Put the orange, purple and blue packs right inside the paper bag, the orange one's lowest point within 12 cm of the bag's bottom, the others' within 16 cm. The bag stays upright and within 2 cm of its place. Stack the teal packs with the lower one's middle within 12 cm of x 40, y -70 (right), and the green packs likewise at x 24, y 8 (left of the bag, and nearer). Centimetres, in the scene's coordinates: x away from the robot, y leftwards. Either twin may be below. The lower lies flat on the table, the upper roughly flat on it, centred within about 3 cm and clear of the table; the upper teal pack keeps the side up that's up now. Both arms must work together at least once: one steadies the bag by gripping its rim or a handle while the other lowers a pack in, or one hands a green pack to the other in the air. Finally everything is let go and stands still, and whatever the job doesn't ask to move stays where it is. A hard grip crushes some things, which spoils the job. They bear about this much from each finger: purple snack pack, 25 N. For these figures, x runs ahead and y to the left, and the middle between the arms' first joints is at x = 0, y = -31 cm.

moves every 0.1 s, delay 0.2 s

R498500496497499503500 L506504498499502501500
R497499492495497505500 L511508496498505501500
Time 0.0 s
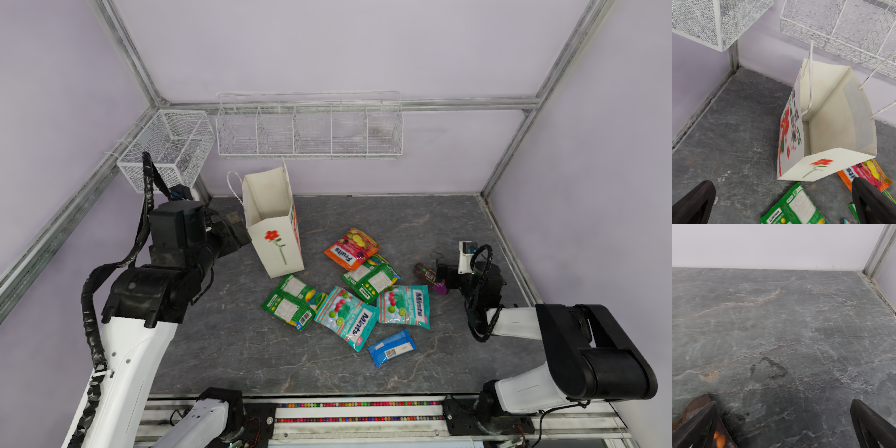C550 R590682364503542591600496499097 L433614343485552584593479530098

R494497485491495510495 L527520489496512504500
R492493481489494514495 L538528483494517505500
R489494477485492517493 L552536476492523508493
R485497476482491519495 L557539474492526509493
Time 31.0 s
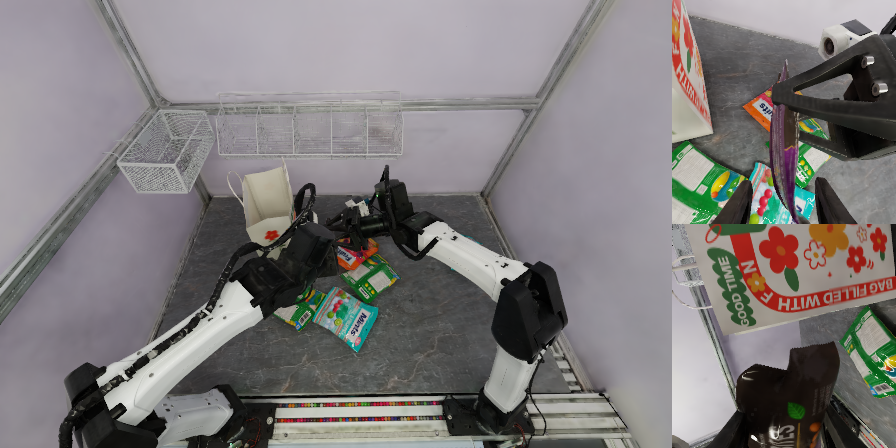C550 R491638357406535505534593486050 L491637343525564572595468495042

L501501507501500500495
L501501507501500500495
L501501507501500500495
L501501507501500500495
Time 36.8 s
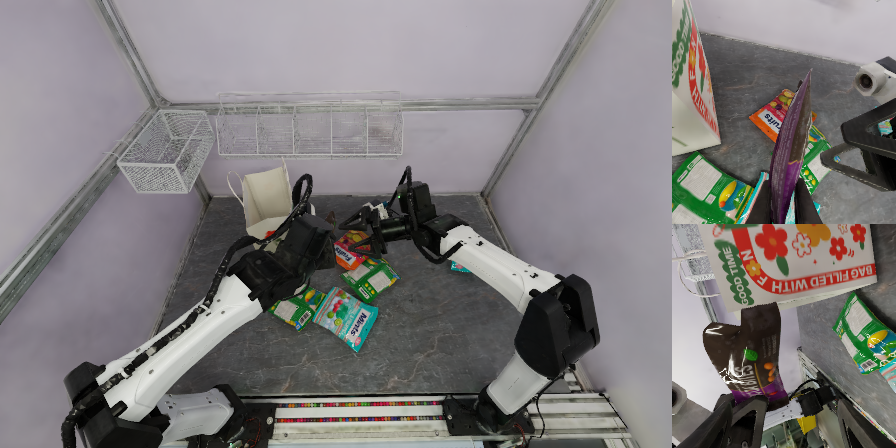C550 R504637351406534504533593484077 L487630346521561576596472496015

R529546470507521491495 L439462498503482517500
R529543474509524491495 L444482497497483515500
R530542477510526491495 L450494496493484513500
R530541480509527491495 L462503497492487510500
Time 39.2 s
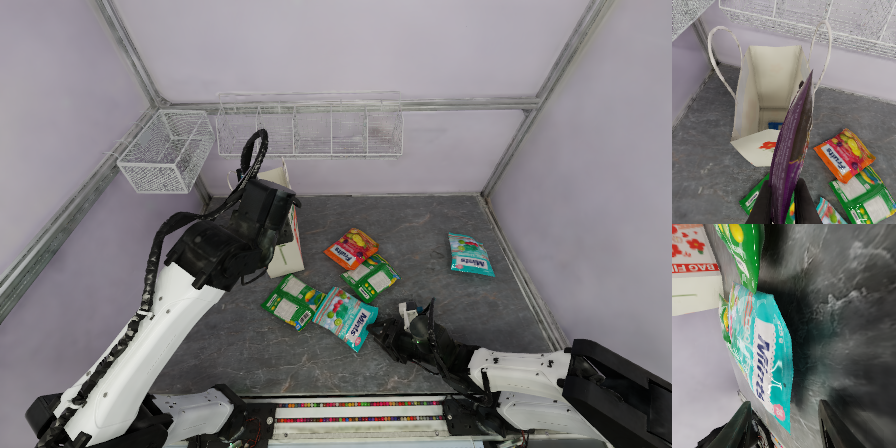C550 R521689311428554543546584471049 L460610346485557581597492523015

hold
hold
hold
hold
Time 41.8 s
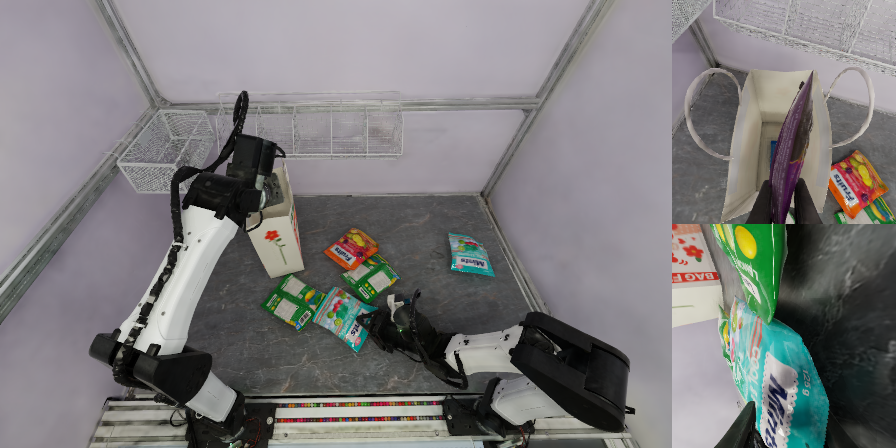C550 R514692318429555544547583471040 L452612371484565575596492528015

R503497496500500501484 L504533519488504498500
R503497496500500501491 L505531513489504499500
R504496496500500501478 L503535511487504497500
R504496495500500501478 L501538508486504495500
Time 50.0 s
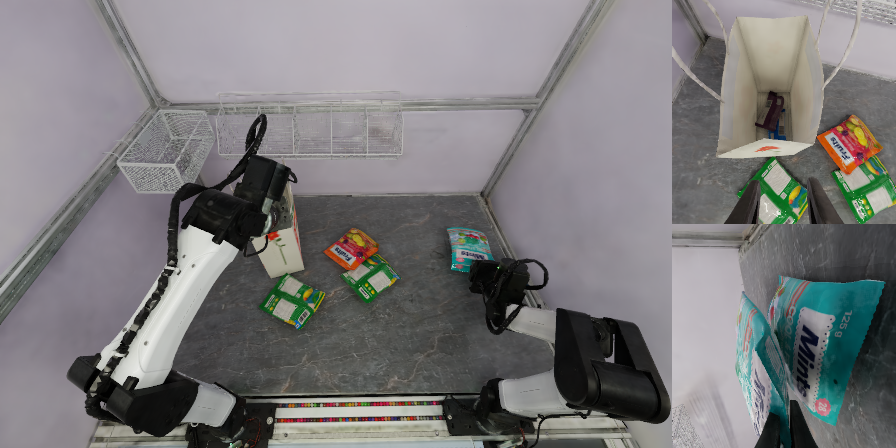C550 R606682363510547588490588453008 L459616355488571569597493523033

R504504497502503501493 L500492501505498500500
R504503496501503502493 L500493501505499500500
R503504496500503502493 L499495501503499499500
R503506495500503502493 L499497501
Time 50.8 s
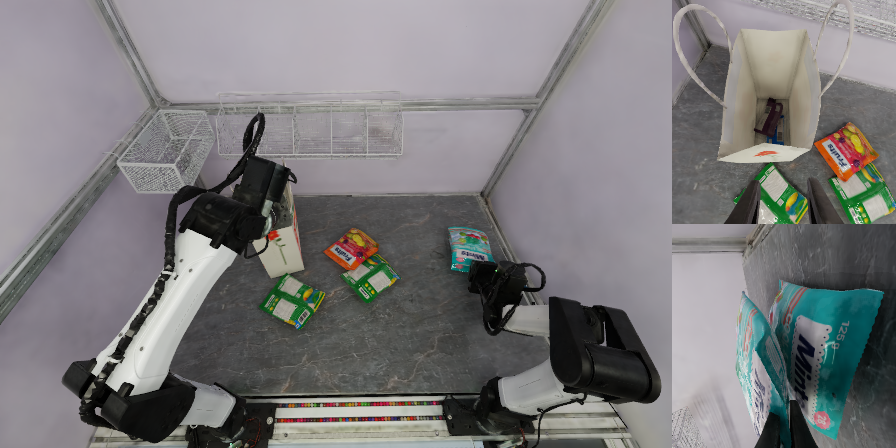C550 R607683364512544589488590457008 L459614355488568572597491525033

R500502498
R500502499
R500502499
hold
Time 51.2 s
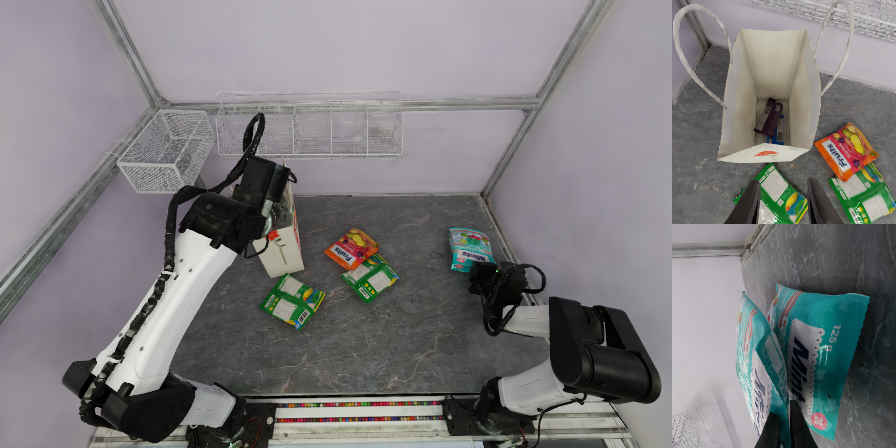C550 R607683363512544589487589457008 L459614356488568572597491525033

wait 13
R500501499500499500514
R499501499500499500512
R499500499500499500525
R498500499500499500515
R497500498500499500518
R497500496500499500511
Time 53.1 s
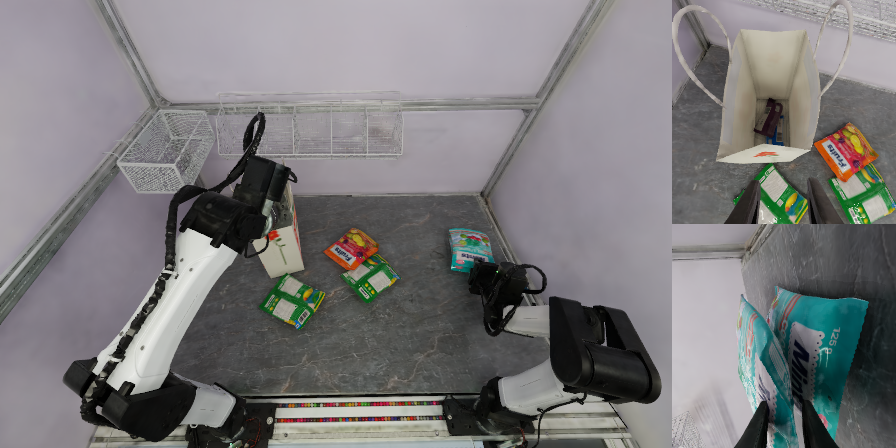C550 R608683363513544589487589457030 L459614356488568572597491525033

R496498490500499500508
R496496486
R495486480
R495480477
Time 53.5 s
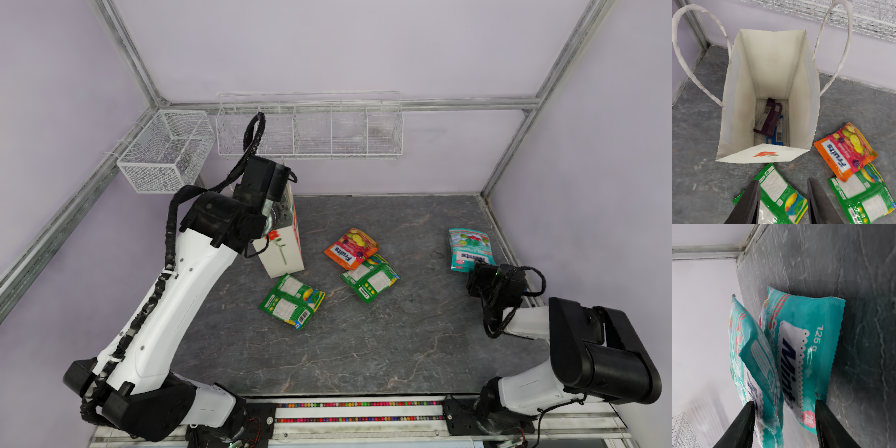C550 R607685361513546588487589456045 L459614356488568572597491524033

R494473480500498499500
R492472483498497500500
R479483484495492500500
R466492485493487500500
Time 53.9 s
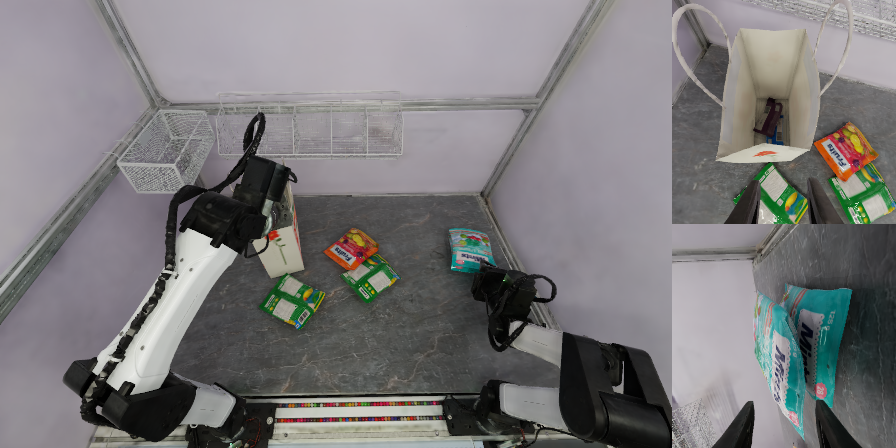C550 R606676355514540590488591461045 L459614356488568572597491524033

R446500484492478499500
R429505481491471499500
R420508478491467498500
R417512475491466498500
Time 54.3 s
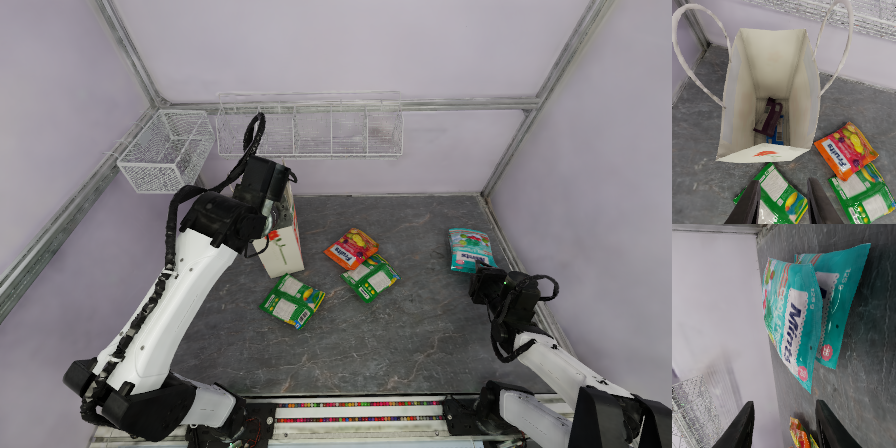C550 R596670351502542591495591459045 L459614356488568572597491524033

R418515473491467497500
R419515472491467497500
R420512472492469497500
R422509474494470497500
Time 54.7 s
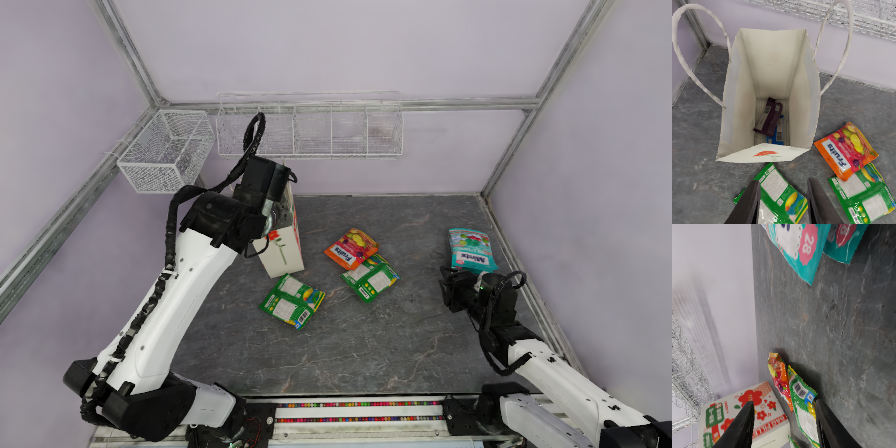C550 R569671345471546584513589455045 L459614356488568572597491524033

R422505478496472497500
R422498482498474498500
R421494485501477499500
R421492487502480500500
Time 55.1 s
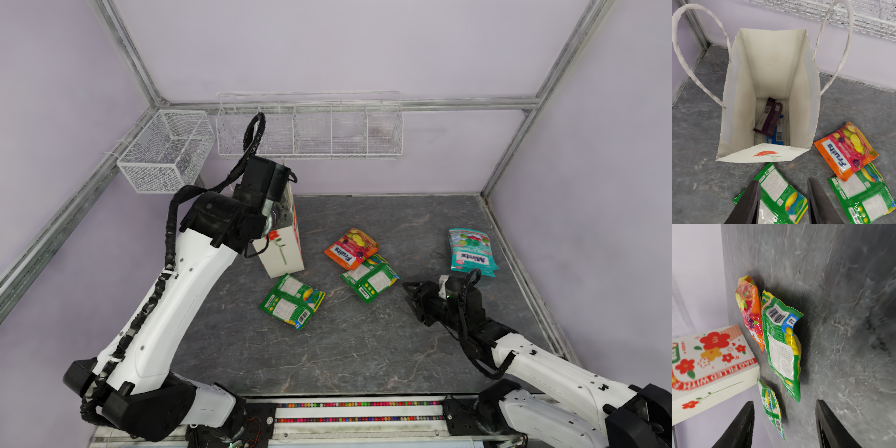C550 R543678335447555564532583455045 L459614356488568572597491524033

R421492488504484501500
R421493490504487502500
R423494491504490503500
R424494492504492504500
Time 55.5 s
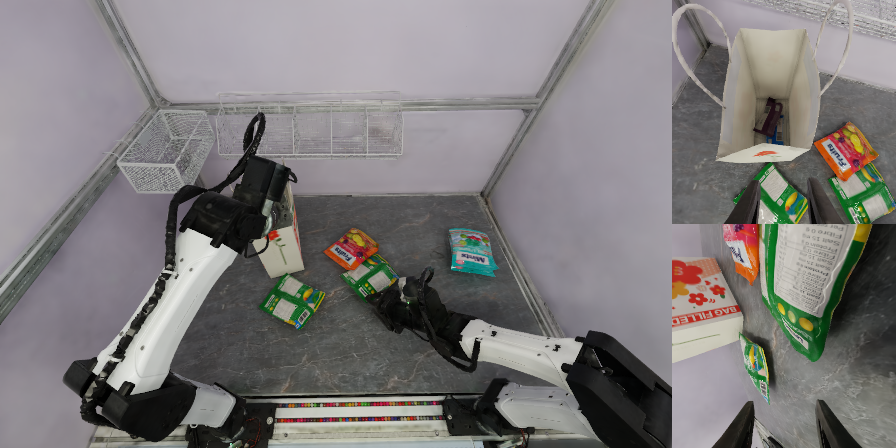C550 R518681327434559547546581464045 L459614356488568572597491524033

R433498497504495504500
R441503502503497504500
R456510509502500504500
R466515513502501504500
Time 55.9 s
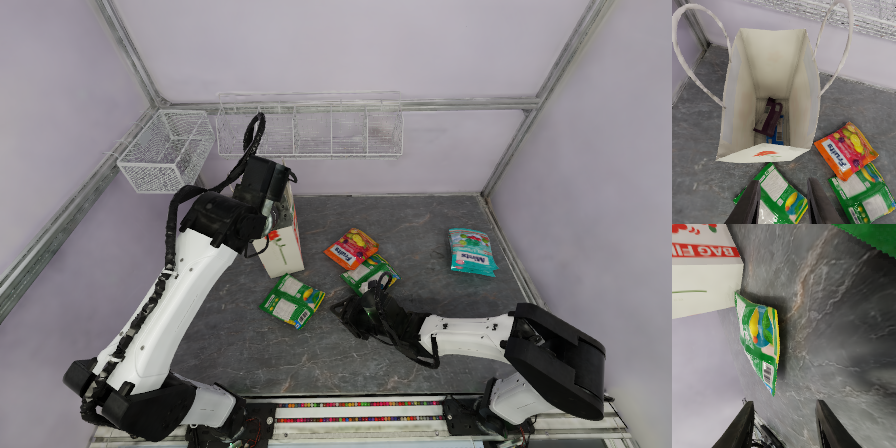C550 R495684323428558538551581472045 L459614356488568572597491524033

R477510512502502504500
R482504510502502504500
R486494507502502504500
R490495504501502503500
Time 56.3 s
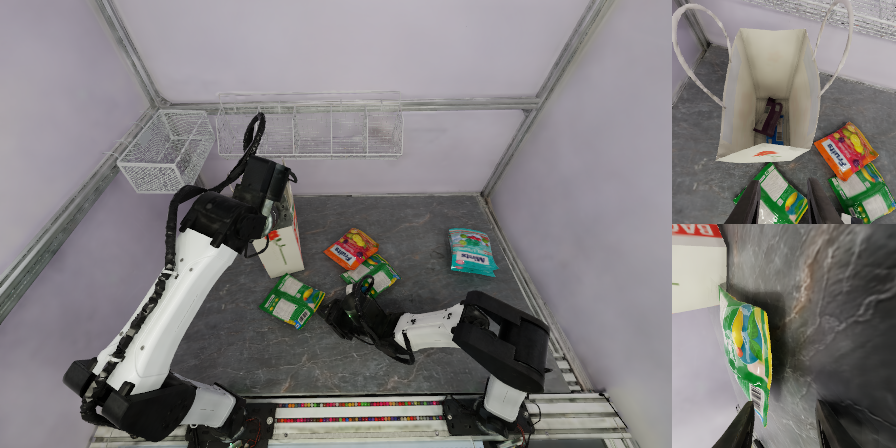C550 R486692325427557538551582473045 L459614356488568572597491524033

R492495503
R493495502
R493495502
R493495502
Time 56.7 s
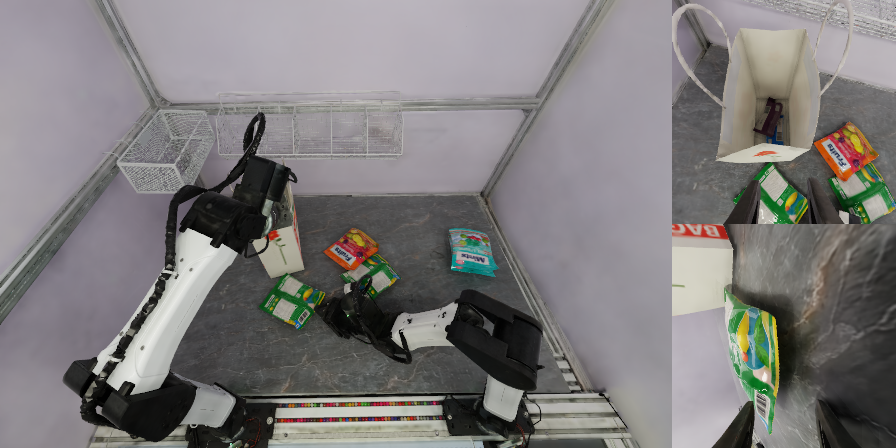C550 R485692326427556539550583474045 L459614356488568572597491524033

R494495502
R496497501
hold
hold
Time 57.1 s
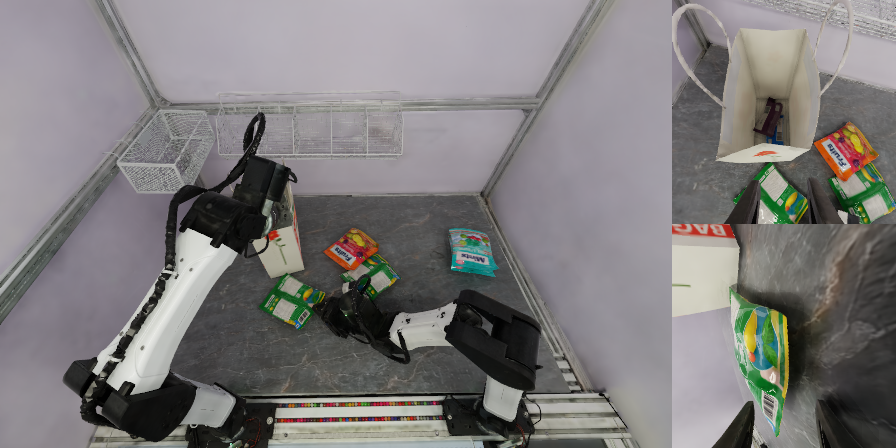C550 R483691326426555540548584474045 L459614356488568572597491524033

hold
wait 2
R495502503
R489504506
R483506509
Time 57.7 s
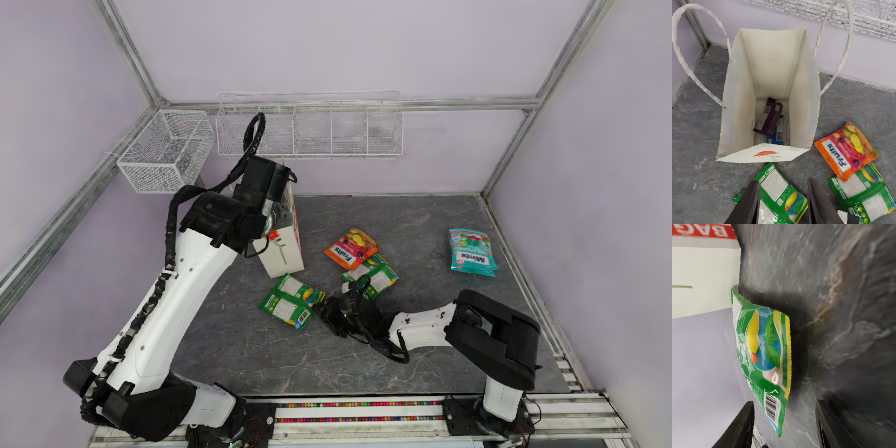C550 R483691327427555540548584473045 L459614356488568572597491524033

R480508510
R484507508
R489506506
R497505502499500498492
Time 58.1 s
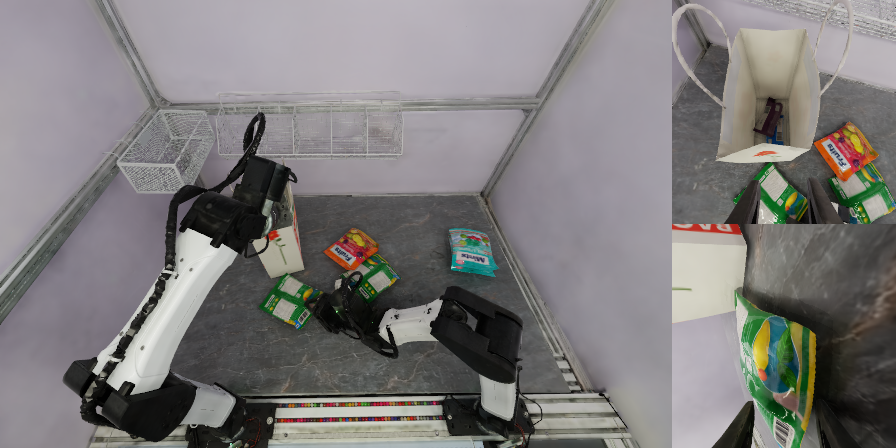C550 R477692330426553540547584474045 L459614356488568572597491524033

R502504499498500497492
R505503497499499498482
R506500497499500498486
R506498497499499499473
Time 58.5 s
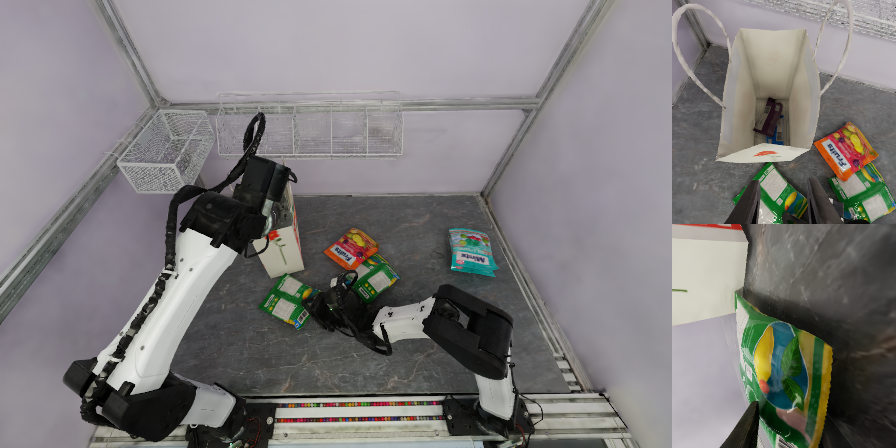C550 R475693331426554540548584473032 L459614356488568572597491524033

R507497496499500499480
R507494497500500499486
R507491496500499499490
R508483495500499499491
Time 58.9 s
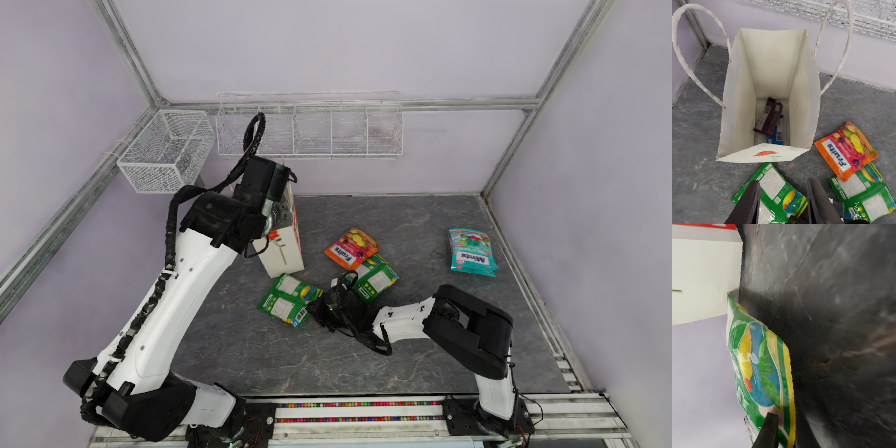C550 R475693331427555540548583473010 L459614356488568572597491524033

R510475495500499500491
R511465494
R511456494
R509458495
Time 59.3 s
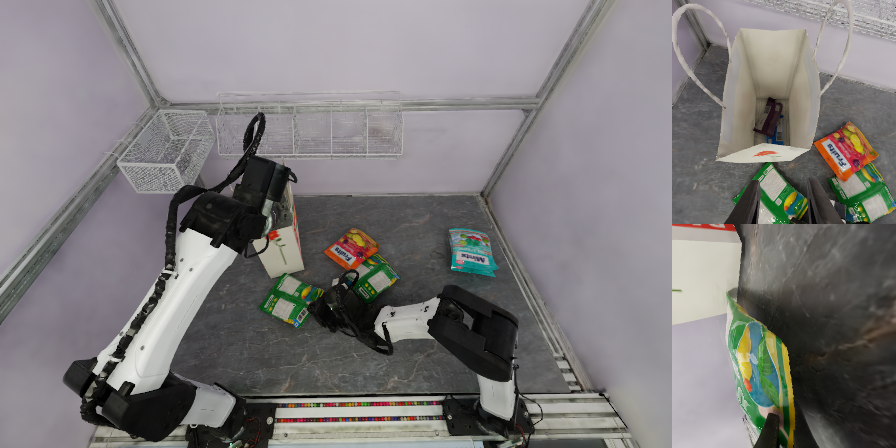C550 R476692330428557539550582472009 L459614356488568572597491524033

R508464496
R506477497
R505485497
R503486498
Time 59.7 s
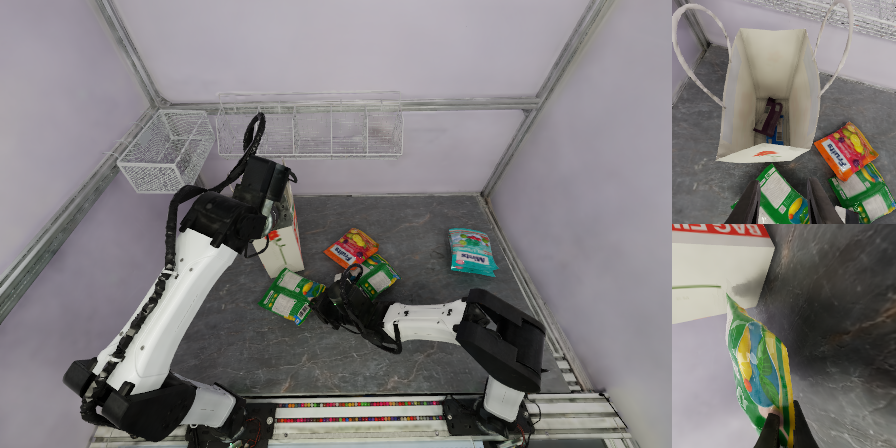C550 R478683329428557539550582472009 L459614356488568572597491524033

R502483499502499503492
R501482500502499503492
R501482500502499503492
R500483500502499503492
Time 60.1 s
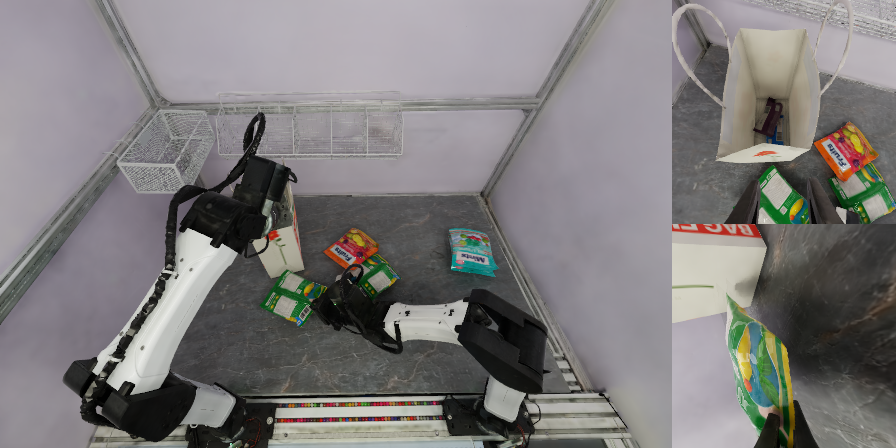C550 R479684329429559539551581471009 L459614356488568572597491524033

R500487500502499503492
R500495499
hold
R500503499
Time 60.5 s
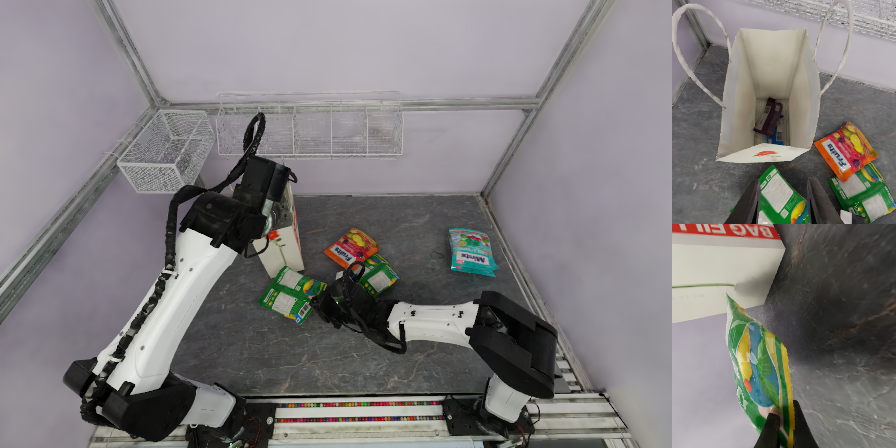C550 R479678329427555540548583473009 L459614356488568572597491524033

R500502499
hold
hold
hold
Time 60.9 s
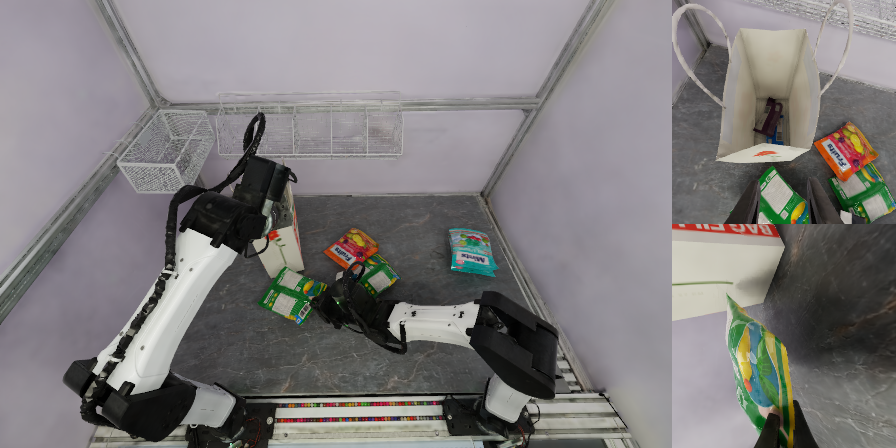C550 R479679328427556539549583473009 L459614356488568572597491524033

hold
hold
hold
hold
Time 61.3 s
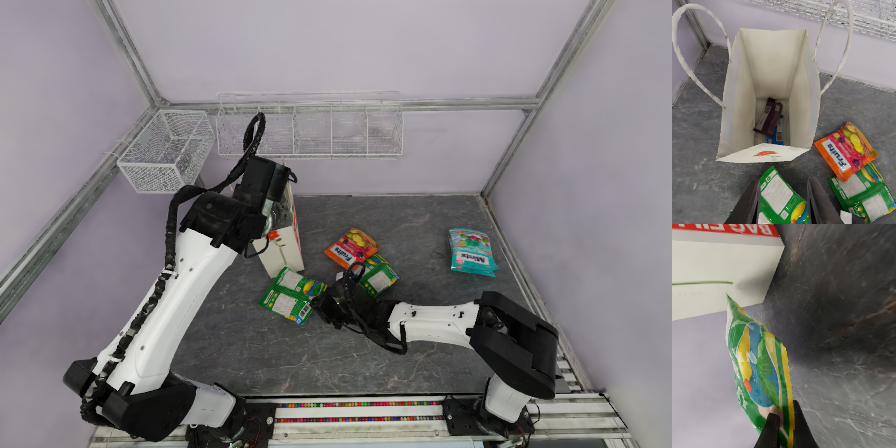C550 R479679328427556539549583473009 L459614356488568572597491524033

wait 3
R502501501499496501492 L500504496499501498500
R503499501499492502492 L499508492498502495500
R506496502499484504492 L498519480496503487500
R508493503499477507492 L495528470494504480500
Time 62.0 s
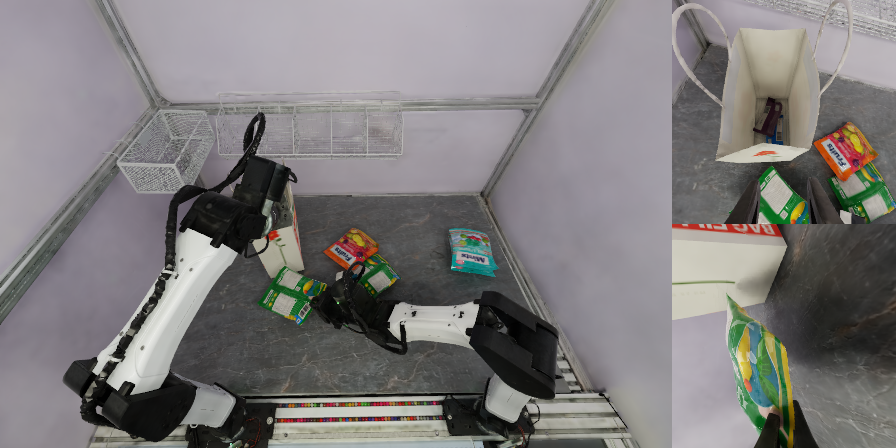C550 R479679328426555538549583474008 L459615355489569572597491524033

R508489501499472509492 L494532461493505472508
R507487497499467511492 L498532459493506467508
R504487491499464511492 L503534460493508465508
R503487489499461512492 L508535462493509464500
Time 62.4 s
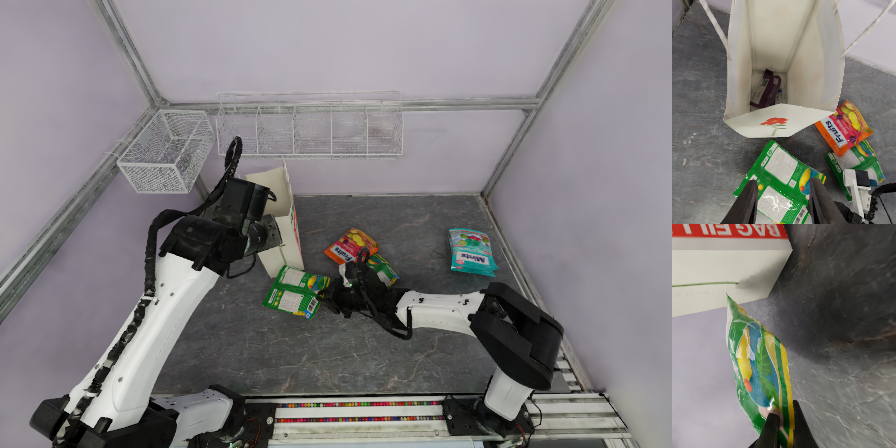C550 R483678333418551524548586480008 L455625345501576565594477524038

R502488490498461511492 L511535464493510465505
R505490488496460510492 L512532464493511465500
R507494486495463508492 L512530464494512466506
R509497483493466507492 L512529463495513466500
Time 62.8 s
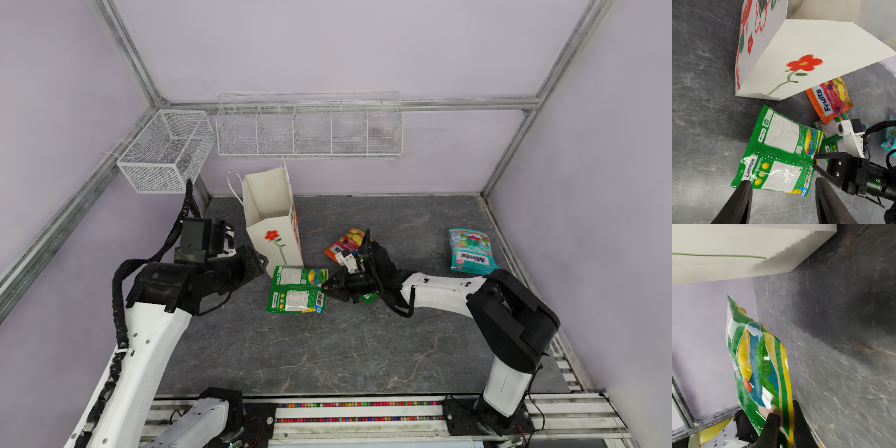C550 R485673335409541499541591496008 L451638331526578557583451529045

R510501480492471505492 L513528462496514467505
R511502480490475504492 L514527460496514468500
R512502481489478503492 L515522463497514471500
R512501483489480503492 L516517466498513474500
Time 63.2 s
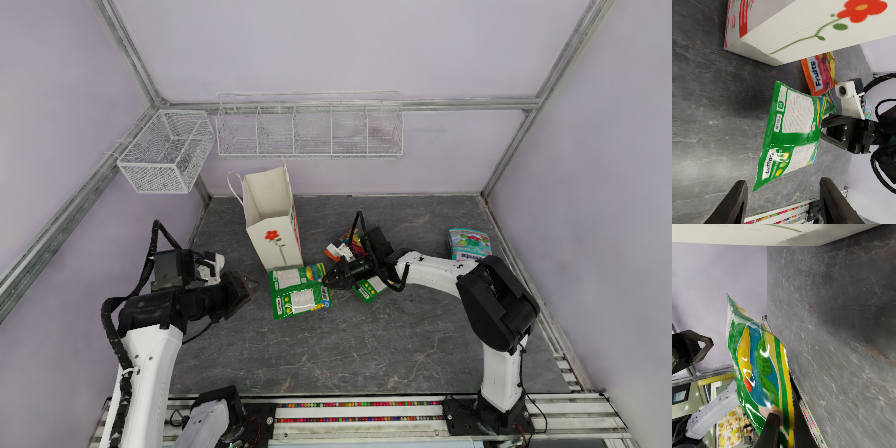C550 R486670336410534472533594511008 L448650320552569550563429532052

R512501483488482502492 L516510474499511479500
R512501483487485502492 L515506479500509483500
R512501481486489501492 L514501485501507488500
R511501481485492500492 L512499489501505490500
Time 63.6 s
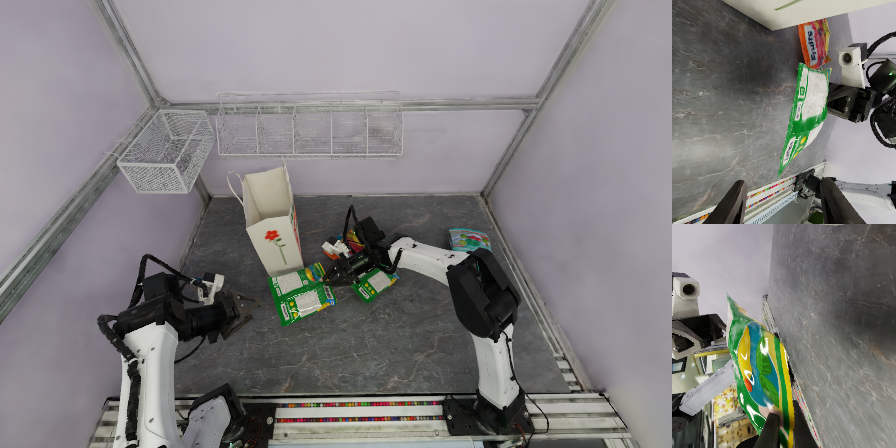C550 R487669337414533461529594517008 L449655314566561544553421531052

R508499483485495500492 L511498491500503492500
R505497487486497500492 L510498492499502492500
R504497489486497501492 L509499493499501492500
R504497490486498501492 L508499494498501492500
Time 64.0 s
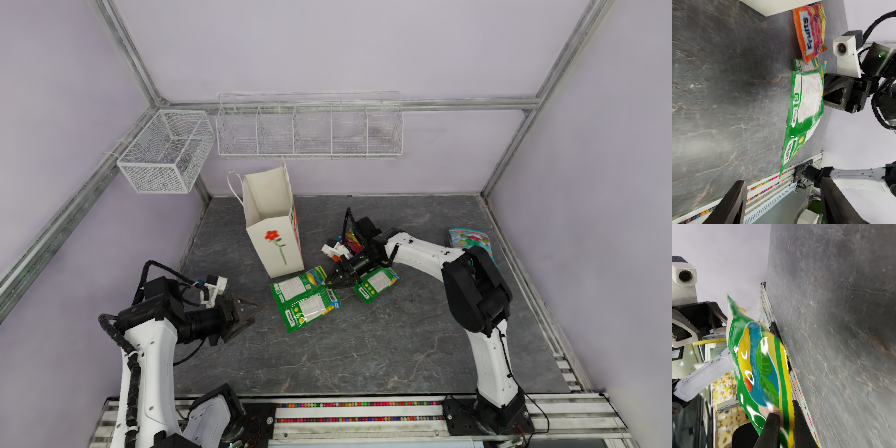C550 R489670335417533456528594519008 L450656312569559542552419527052

R504498491487498500492 L507499495498500493500
R504498491489499499492 L505499496499500495500
R503497493492499499492 L503499498499500497500
R502497495495500499492
